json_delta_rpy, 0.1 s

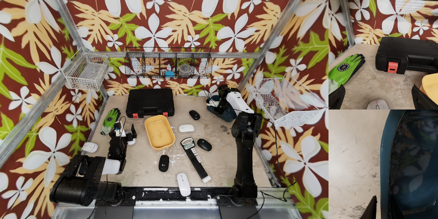R 517 -350 52, 12 -13 -99, 71 -68 17, 22. L 349 304 133, 98 11 -15, 12 -99 6, 95. Camera -46 63 795, 63 0 -78, 0 -100 0

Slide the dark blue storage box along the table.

{"right": {"grip": 0.12}}
